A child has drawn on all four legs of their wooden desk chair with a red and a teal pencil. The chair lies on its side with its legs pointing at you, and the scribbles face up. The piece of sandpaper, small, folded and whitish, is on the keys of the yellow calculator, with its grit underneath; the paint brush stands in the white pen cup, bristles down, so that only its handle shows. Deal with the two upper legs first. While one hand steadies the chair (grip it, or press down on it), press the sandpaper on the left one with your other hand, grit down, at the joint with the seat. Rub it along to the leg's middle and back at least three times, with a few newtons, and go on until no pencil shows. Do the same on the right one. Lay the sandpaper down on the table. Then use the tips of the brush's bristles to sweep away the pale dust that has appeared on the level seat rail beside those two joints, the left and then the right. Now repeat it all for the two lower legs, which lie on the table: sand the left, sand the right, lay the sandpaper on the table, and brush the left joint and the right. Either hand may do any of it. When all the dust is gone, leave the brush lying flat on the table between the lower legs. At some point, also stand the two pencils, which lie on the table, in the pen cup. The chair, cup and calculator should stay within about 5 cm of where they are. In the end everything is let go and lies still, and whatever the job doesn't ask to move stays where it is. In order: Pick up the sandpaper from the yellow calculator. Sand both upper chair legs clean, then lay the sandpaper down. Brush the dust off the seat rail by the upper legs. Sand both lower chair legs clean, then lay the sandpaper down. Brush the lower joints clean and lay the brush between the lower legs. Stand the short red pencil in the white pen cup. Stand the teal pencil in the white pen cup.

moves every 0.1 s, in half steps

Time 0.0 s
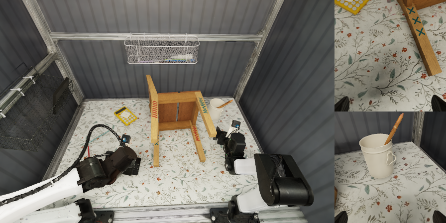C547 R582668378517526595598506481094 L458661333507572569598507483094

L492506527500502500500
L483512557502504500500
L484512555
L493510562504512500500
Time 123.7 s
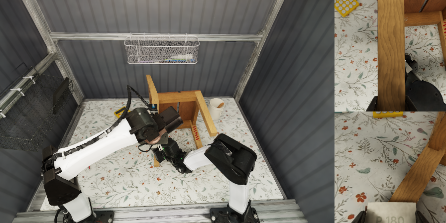C547 R486688362447554566578499563054 L488635344497584554600500506028

R502474504504502504500 L502506500
R502484502 L502506500
R504496502 L502506500
R504502500 L502506500
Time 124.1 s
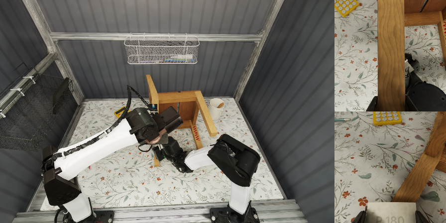C547 R486685363447552567578500562054 L488635344497584554600500506028

R502504500 L502506500
R502504498 L502506500
L502506500
L502506500
L502506500
L502506500
L502506500
L502506500
L502506500
R527500484500496500500 L502506500
R553498468502490502500 L502506500
R544494471502490502500 L502506500
R540480473507486507500 L502506500
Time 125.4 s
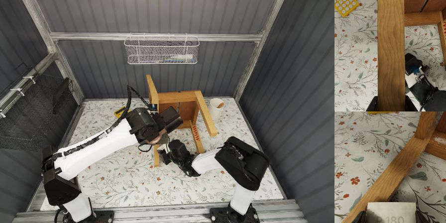C547 R495687359448554566578500562054 L488635344497584554600500506028

R539474469509482509500 L502506500
R556480454509478507500 L502506500
R539480467507480507500 L502506500
R534476471509478507500 L502506500
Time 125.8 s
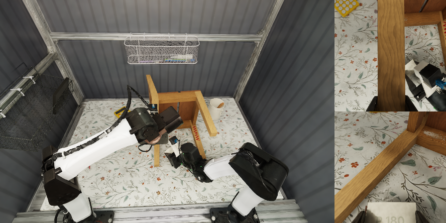C547 R505685353443551564575500566054 L488635344497584554600500506028

R539480467509476507500 L502506500
R558484456509476507500 L502506500
R537486465508478505500 L502506500
R535484465509476507500 L502506500
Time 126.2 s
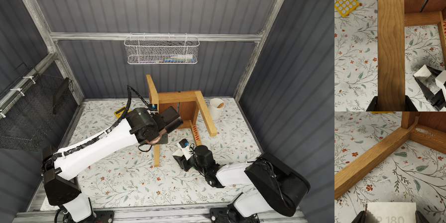C547 R515683349440549563573501569054 L488635344497584554600500506028

R541484465509474507500 L502506500
R562490457508474505500 L502506500
R539490463506476502500 L502506500
R535494461504472502500 L502506500
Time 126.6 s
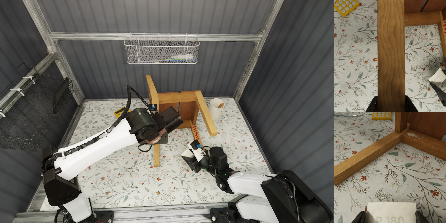C547 R526680347436542564570499571054 L488635344497584554600500506028

R544504457500472502500 L502506500
R566510457500474502500 L502506500
R540510457498472502500 L502506500
R535512459498468502500 L502506500
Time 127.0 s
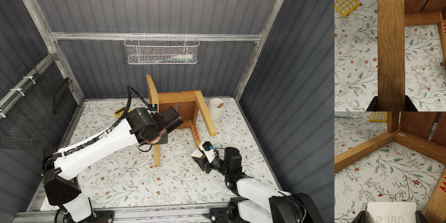C547 R538677346434539564569497573054 L488635344497584554600500506028

R539512461496468504500 L502506500
R560504473500472506500 L502506500
R532492474503470508500 L502506500
R525490490503472510500 L502506500
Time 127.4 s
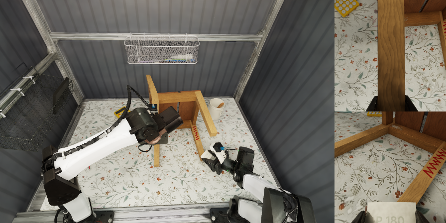C547 R550679344431540560565498576054 L488635344497584554600500506028

R524490504503474510500 L502506500
R546488524503482512500 L502506500
R529486516505484510500 L502506500
R510490527505488508500 L502506500
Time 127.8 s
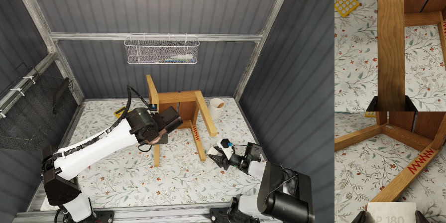C547 R559679350429538559563498577054 L488635344497584554600500506028

R495494542501494508500 L502506500
R503496568499500508500 L502506500
R505492561502502506500 L502506500
R501494568500508502500 L502506500
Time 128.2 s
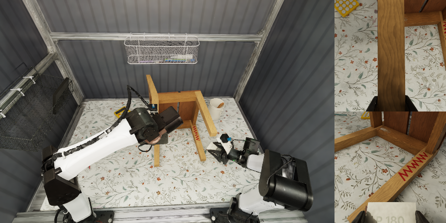C547 R559679358429537559564499577054 L488635344497584554600500506028

R488500575498512500500 L502506500
R483506591494516498500 L502506500
R492504574494514500500 L502506500
R490502577494518498500 L502506500
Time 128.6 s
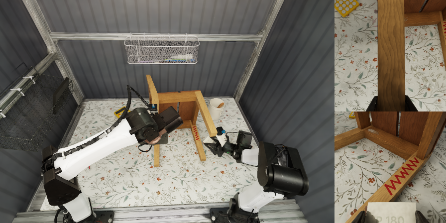C547 R557680368433540562568499574054 L488635344497584554600500506028

R482506579492518495500 L502506500
R469514588490520495500 L502506500
R480514569490518497500 L502506500
R481518567490518495500 L502506500
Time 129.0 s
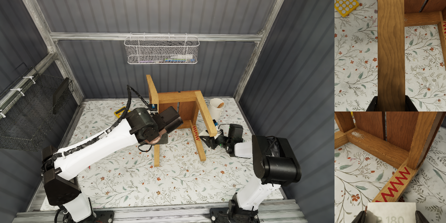C547 R552681378438544565572498569054 L488635344497584554600500506028

R479518563490518495500 L502506500
R469518564490516495500 L502506500
R473518556490514495500 L502506500
R482518545490512497500 L502506500
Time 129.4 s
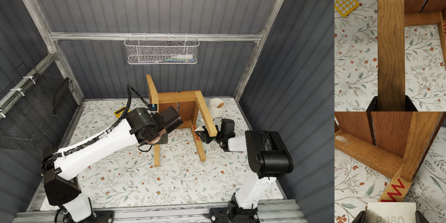C547 R548682388446548569578498563054 L488635344497584554600500506028

R485520537492508497500 L502506500
R486526527492506499500 L502506500
R482528519492502499500 L502506500
R483524517492500501500 L502506500
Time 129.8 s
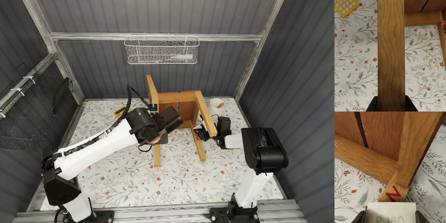C547 R547684391449551569580498560054 L488635344497584554600500506028

R482516519 L502506500
R482514521 L502506500
R480518519 L502506500
R483520513 L502506500
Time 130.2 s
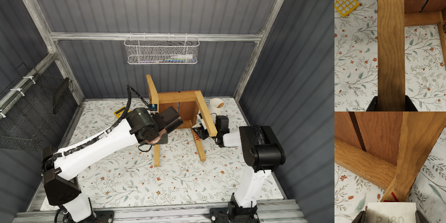C547 R546685394449551570580498560054 L488635344497584554600500506028

R485518507 L502506500
R488514505 L502506500
R490512505 L502506500
R488512505 L502506500
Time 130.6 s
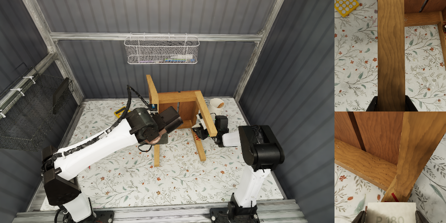C547 R545685394449551569580499559054 L488635344497584554600500506028

R490512505 L502506500
R490510501 L502506500
R494506500 L502506500
R496500500 L502506500
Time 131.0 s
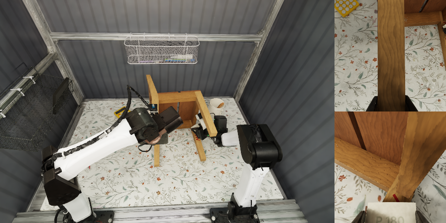C547 R544687395449552569580499560054 L488635344497584554600500506028

L502506500
R496500498 L502506500
R496502498 L502506500
R498502498 L502506500
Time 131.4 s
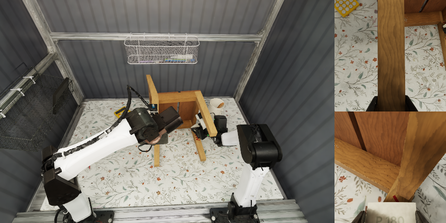C547 R544686395448552568580500560054 L488635344497584554600500506028

L502506500
L502506500
L502506500
L502506500
R500520500498502498500 L502506500
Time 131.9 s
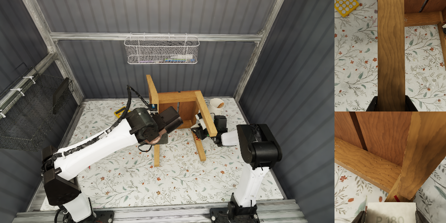C547 R544687395448552568579500561054 L488635344497584554600500506028

R502538500494504498500 L502506500
R504550494490504497500 L502506500
R509548489488506495500 L502506500
R511544467484506495500 L502506500
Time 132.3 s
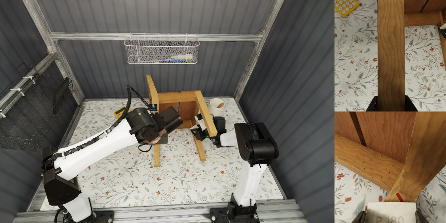C547 R543690395448552568579500561054 L488635344497584554600500506028

R512548445482504497500 L502506500
R515546415482504497500 L502506500
R519546389480504496500 L502506500
R518544395476504496500 L502506500
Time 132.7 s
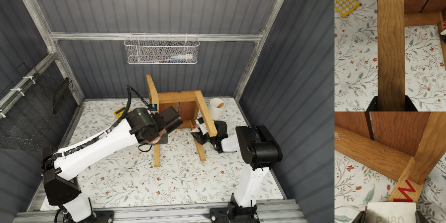C547 R544690388448550569579499561054 L488635344497584554600500506028

R520542397478504496500 L502506500
R523544393478504496500 L502506500
R523544387478504496500 L502506500
R522540399480504496500 L502506500
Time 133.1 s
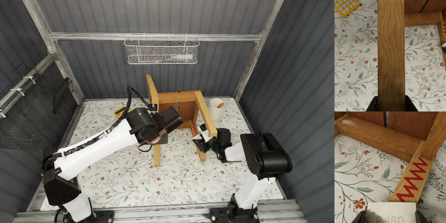C547 R545690376448551569579499561054 L488635344497584554600500506028

R521538413480504494500 L502506500
R517532457484504495500 L502506500
R514526497486506495500 L502506500
R509526537488506495500 L502506500
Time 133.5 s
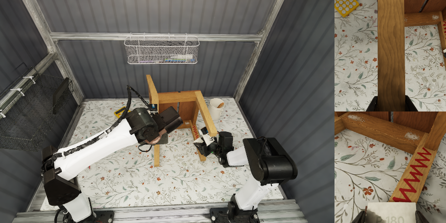C547 R546690372448551568580500561054 L488635344497584554600500506028

R505526563488506495500 L502506500
R505528565488506495500 L502506500
R505530563486506495500 L502506500
R503530562486506495500 L502506500
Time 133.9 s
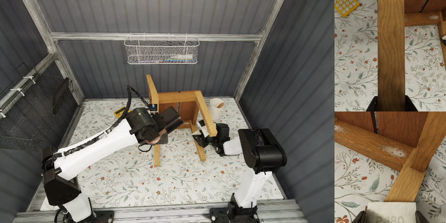C547 R545690385448551569580500561054 L488635344497584554600500506028

R501532560486506495500 L502506500
R501534542486506495500 L502506500
R502538524484506495500 L502506500
R505544484480504496500 L502506500
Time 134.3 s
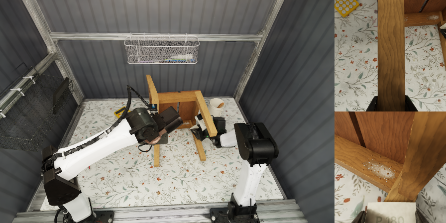C547 R543690396448551568579499561054 L488635344497584554600500506028

R508548454478504496500 L502506500
R514548421478504496500 L502506500
R519546393478504496500 L502506500
R519544383476504496500 L502506500
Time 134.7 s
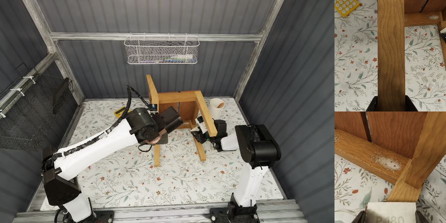C547 R544690389448550569579499561054 L488635344497584554600500506028

R522542381478504496500 L502506500
R522542381478504496500 L502506500
R521542385478504496500 L502506500
R522538401480504496500 L502506500
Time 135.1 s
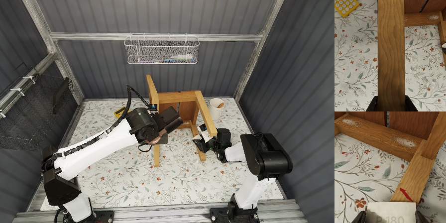C547 R545690377448551568579500561054 L488635344497584554600500506028

R523538418482504497500 L502506500
R519532461486504495500 L502506500
R514526499488506495500 L502506500
R509526535488506495500 L502506500
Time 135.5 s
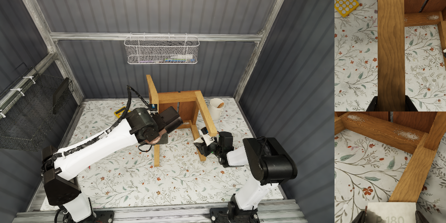C547 R546690373448551568580500561054 L488635344497584554600500506028

R505526563488506495500 L502506500
R505528565489506493500 L502506500
R503530564487506493500 L502506500
R501530562487506493500 L502506500
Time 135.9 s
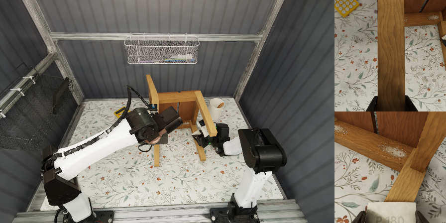C547 R545690386448551569580500560054 L488635344497584554600500506028

R501532560486506495500 L502506500
R505534543486506495500 L502506500
R504538524484506495500 L502506500
R505544484480504496500 L502506500
